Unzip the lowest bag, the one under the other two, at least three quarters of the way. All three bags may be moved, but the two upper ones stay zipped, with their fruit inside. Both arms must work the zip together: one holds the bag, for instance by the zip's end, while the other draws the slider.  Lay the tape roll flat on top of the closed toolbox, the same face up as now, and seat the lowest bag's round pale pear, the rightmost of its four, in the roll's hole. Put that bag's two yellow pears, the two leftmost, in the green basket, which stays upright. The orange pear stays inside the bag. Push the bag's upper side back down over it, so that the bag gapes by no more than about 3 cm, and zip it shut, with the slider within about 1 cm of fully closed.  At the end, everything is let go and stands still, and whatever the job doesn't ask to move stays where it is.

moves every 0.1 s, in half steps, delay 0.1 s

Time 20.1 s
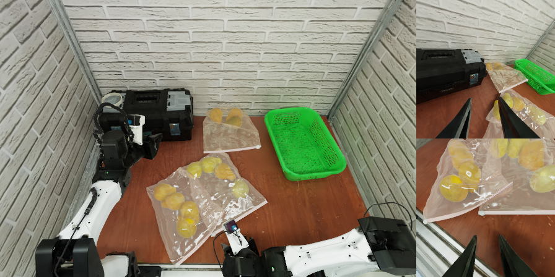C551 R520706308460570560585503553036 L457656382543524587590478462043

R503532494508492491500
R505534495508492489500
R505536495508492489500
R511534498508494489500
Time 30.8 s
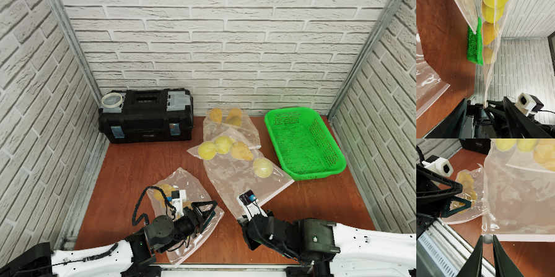C551 R529678317455570556581507558016 L507676324579508560507400504059

R502504498 L501496496
R502504498
R502504498
R502504498
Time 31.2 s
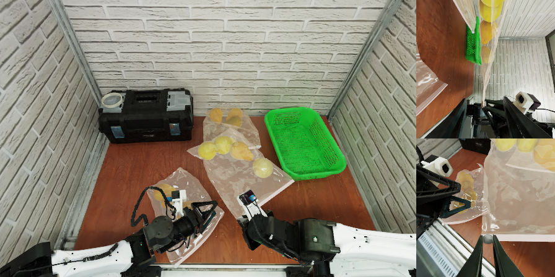C551 R529678317455570556582507558016 L507675324580507560506400504059

R502504498
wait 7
L523504516501498496500
L543506530503496494500
L543504530503494494500
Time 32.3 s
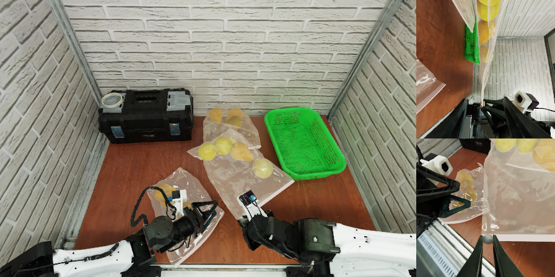C551 R530678317455570555581506558016 L508676324580507559506400504059

L545480533506494487500
L543438534515494474500
L546438539514492476500
L535454531511492482500
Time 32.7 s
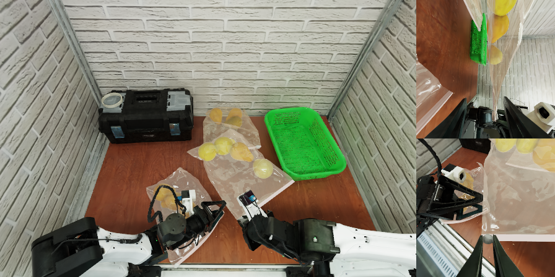C551 R530679316456570555581506558016 L515682328580510559508400505059

L528460527509492485495
L522466526506492489495
L522474526506494491494
L520478524505494493500
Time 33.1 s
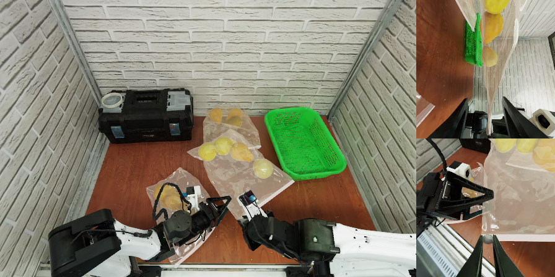C551 R530679316456570555581506558016 L519679330579505561504400503054

L520484522503496494500
L520484522503496496500
L515482519503496494495
L511484518503496496495
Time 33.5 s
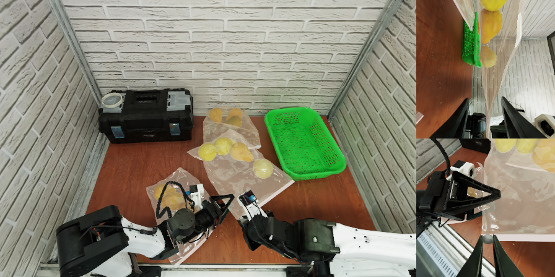C551 R530679316456570555581506558016 L521679332579503561503400502051

L505488515503496496492
L506488513503496496492
L506488513502496498492
L506490511502496498492
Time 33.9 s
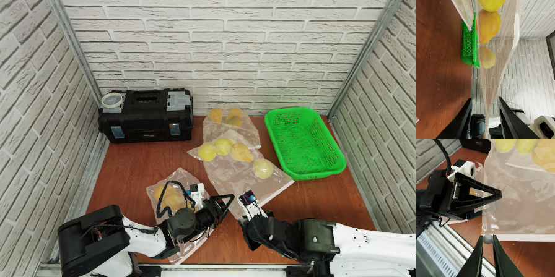C551 R530679316456570555581506558016 L521678332579503561502400502040

L506492511502496498492
L503500509500496500492
L499502506500498500492
L497498504502498500492
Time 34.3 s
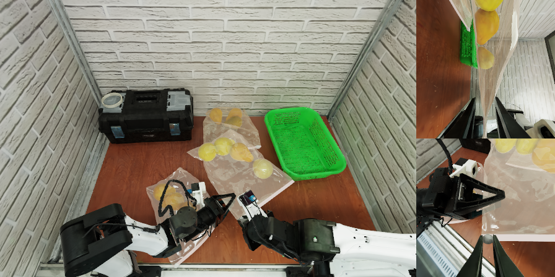C551 R530679316456570555581506558016 L522678333579502562501400502029

L500496502502498500492
L500496500500500500492
L500498498500500500492
L500500498500500500492
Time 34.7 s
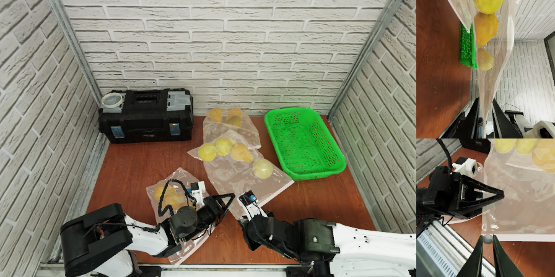C551 R530679316456570555582506558016 L522677334578502562501400501018

L500500498500500500492
L500500498500500500492
L500500498500500500506
R523500518502500498490
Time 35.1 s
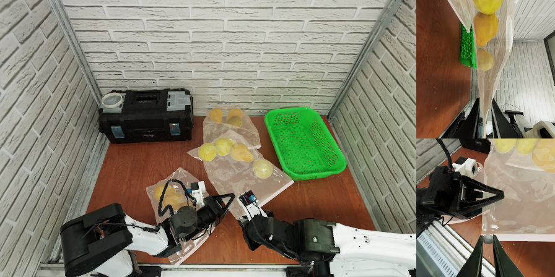C551 R530679316456570555582506558016 L522677334578502562501400501017

R548500535
R545500533
R552500538503498494490
R556500541503496492490
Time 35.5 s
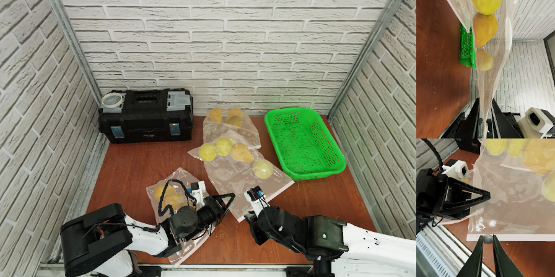C551 R536678321456570556582506557016 L522677334578501563501400501017

R547502533501496494490
R554502536503496492490
R556502539503494492490 L500504498
R545504531503494492490 L500504498
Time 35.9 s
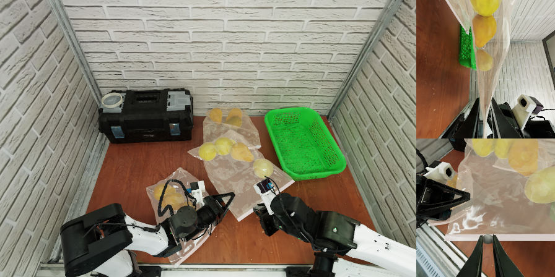C551 R544678327457570557583505556016 L522677334577501563500400501017

R549504533503494492490 L501504496
R554502538503492492490 L501504496
R543504532501492494490 L500504498
R547504533503492494490 L500504498
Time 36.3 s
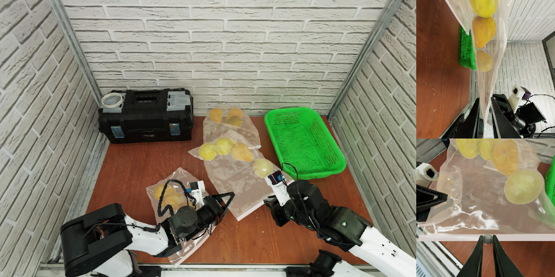C551 R553678333459570558583503555016 L522677335577501564500400501017

R548504537503490494490 L501504496
R539502531503490494490 L501502496
R540500536505490495490 L501502496
R545496541507490495490
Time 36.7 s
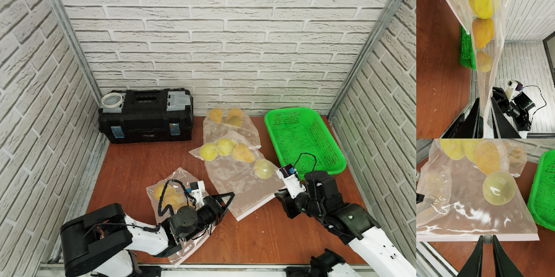C551 R562678339461571559584502554016 L522677334577501564501400501017

R536494535507488497490
R530490534507488497490
R526484533509488497490 L500492498
R523480531509488497490 L500490500
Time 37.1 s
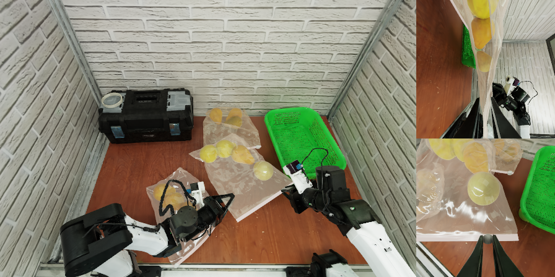C551 R569680343461572558584502554016 L522679334577504563503400503017

R514478525509490497490 L500490500
R503480517509490497490 L500492500503500496523
R502482513509492497490 L500494500503500496523
R500482510508494499490 L500496502503500496536
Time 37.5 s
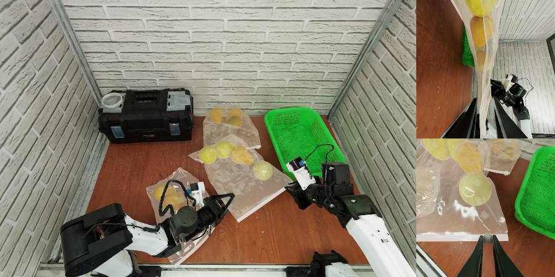C551 R573681345462573557583500556016 L522678334578503563502400502032

R494482509506494503490 L500508502502500498523
R492482509505494505490 L500514502500498500526
R490480508505496507490 L500524502499498504515
R490480508505496507490 L478526488499498506507
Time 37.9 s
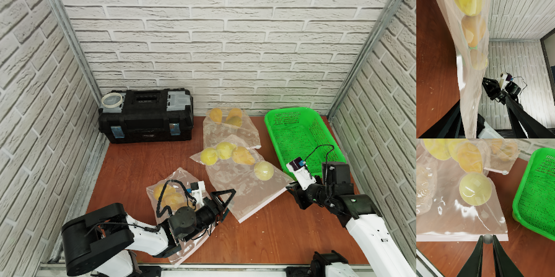C551 R574681346463573557583498556016 L522676334578498562498400500072

R489480506505496507490 L460524476497496508500
R491484504503496507490 L460522476497496508500
R493490503503496505490 L465508479499496504500
R496496501 L468516486497494508500
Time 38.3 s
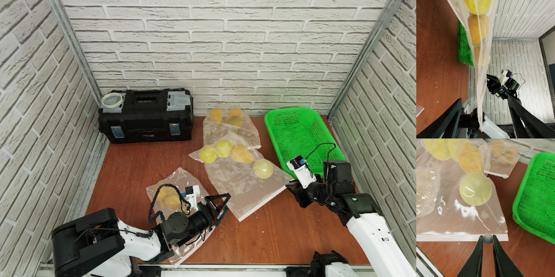C551 R573679347461571558582499557016 L517676329579497561497400499075

L466526486496494511500
L470526488496494511500
L475528493494494513500
L480536496493494515500
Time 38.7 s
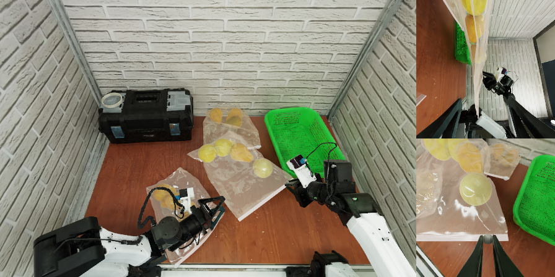C551 R572678347459570558581499558016 L513674326580494560494400498075

L480536496493492515500
L482538497493492515500
L480538496493492515500
L484534501493492515500
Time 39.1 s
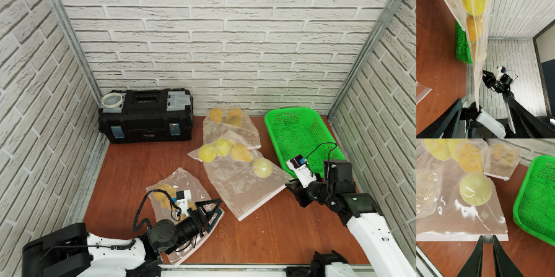C551 R572678347459570558581499558016 L511673324580495560495400498075

L487536504493494515500
L493538507493494515500
L494540509493494515500
L495538507494494513500
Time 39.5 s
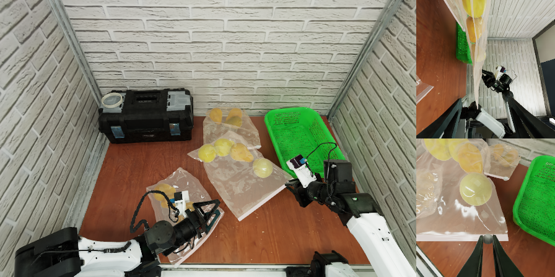C551 R572678347459570558581499558016 L509673323580495560495400498075

L497536508494494513500
L497532508496494511500
L497522506496496509500
L497510504
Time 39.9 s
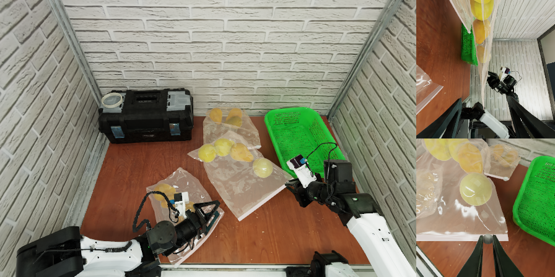C551 R572678347459570559581499558016 L509677324579500562500400501075

hold
L500494502
L500492500
L500492500
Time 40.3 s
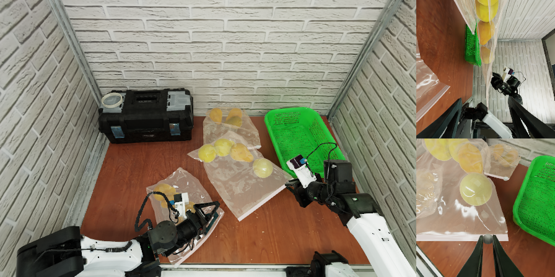C551 R572678347459570558581499558016 L509679324578503562502400502075

L500492498
L500492500
L502494500
hold
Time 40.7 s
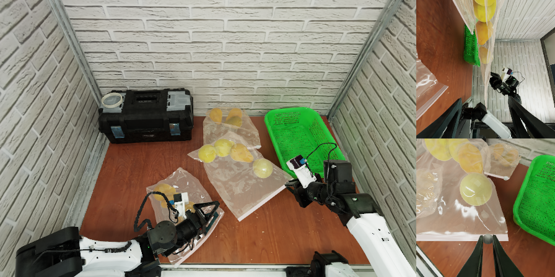C551 R572678347459570558581499558016 L509678324578502562501400501075

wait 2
R512524490501502496490 L507496497510502510495
R524550478504502491490 L513492494520502522495
R524548478504502491490 L513492496520502522495
R528552479506500489490 L515486497526502527492
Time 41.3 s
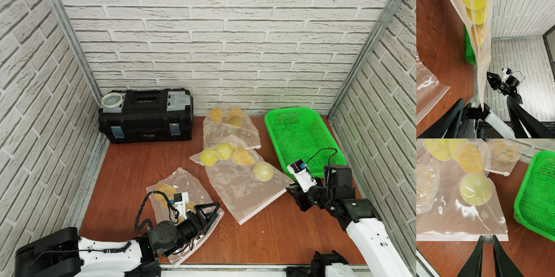C551 R574683344461571559582497557016 L509678323579503562507400496070

R530550483510498488490 L514488499528502534492
R523540486508498489490 L513494498523502529495
R517544485508496491490 L513492498525502531492
R514544488508496491490 L514498499528500538492
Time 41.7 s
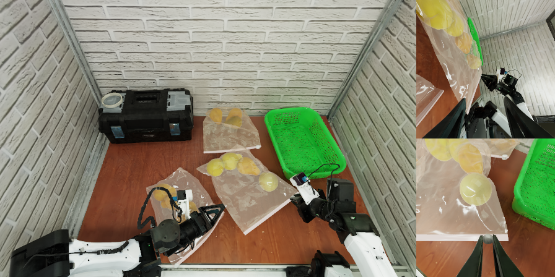C551 R579692340466572561582491556016 L512675322580505560518403484060

R513558486507496495490 L517492497533502541492
R510562488 L517486497537502543492
R503556494504496501490 L517490497538500546492
R498548500506494501490 L519492495538500546492
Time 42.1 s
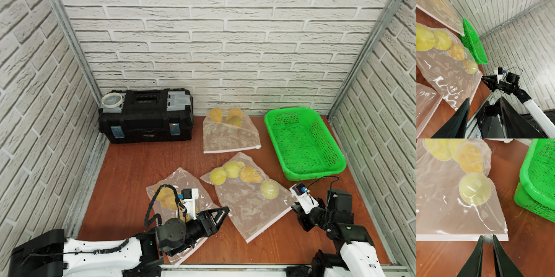C551 R582703337470572562582487555016 L515674321580510559534412468048

R495536503506494503490 L521494498538500548492
R495530503504494503490 L522500500538500548492
R498528502 L525506498538500550492
R496530497 L527512497538500550492
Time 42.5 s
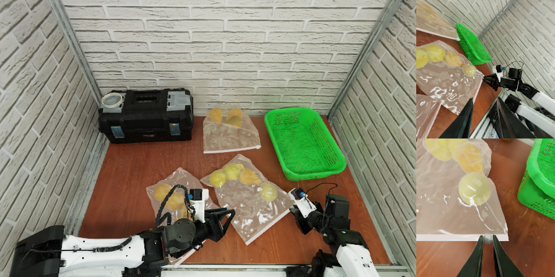C551 R582708338468569565582486556016 L519672319579515559550428452037

R499532494 L531514498540500548492
R499534492 L531514499540498546492
R500530488492500499490 L533518500536494545492
R500524488492500499490 L534518502535488543492
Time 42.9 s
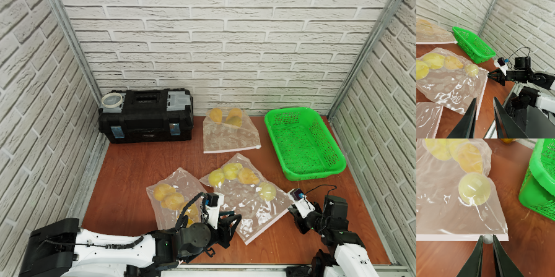C551 R581710339466567566581485557016 L525675317577522560562451439025

R503522486490502498490 L536520503529476540492
R504522487490502498490 L534526504523464539492
R503520486490502498490 L540536505520460534492
R503520486490502498490 L541546508517458531494
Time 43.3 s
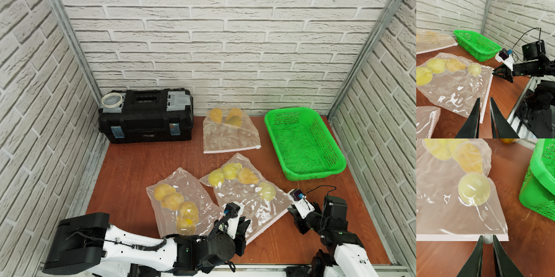C551 R581710339466566567581485557016 L534679314568528568574474438013

R503520486490502498490 L535550508514460525500
R504518487490502498490 L535554506514458525500
R504516487490502498490 L536554504514458523500
R502514488492500499490 L531548506513462521500
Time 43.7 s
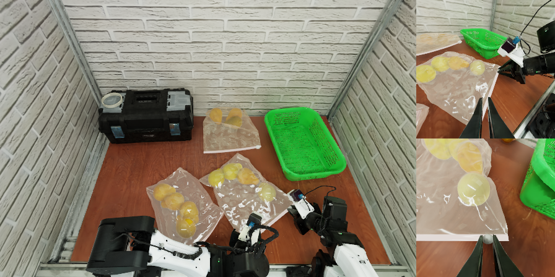C551 R581711339466567566581485557016 L544688313552532579585489449008

R502512490492500499490 L523556506511468518495
R499510492494500499490 L521564510510472514495
R499506494 L517558509508476510500
L517564507507480507500
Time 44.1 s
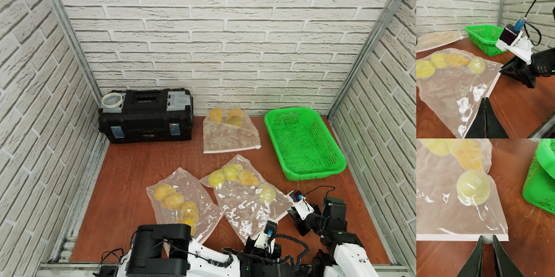C551 R581713338466569564581487557016 L553697313539533586591497459000

L515558509505484505500
L517552509506486503500
L507538507506488503500
L504532509506490503500
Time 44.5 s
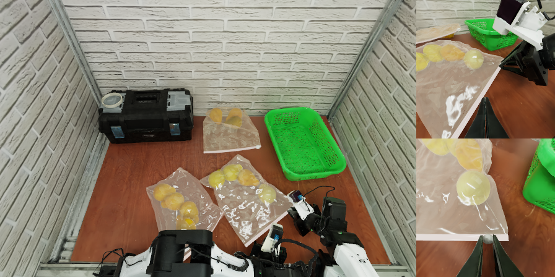C551 R582713338467569564581487557016 L557706314535533588593499464000

L503528509506490501500
L504530509506490501500
L503530509506490501500
L500526510506490501500
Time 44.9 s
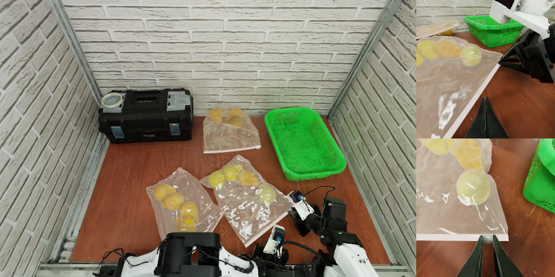C551 R582713338467570564581487557016 L560710314533533588594500465000

L500520510506490501500
L501520508506490501500
L501520508506490501500
L494522509506490503500
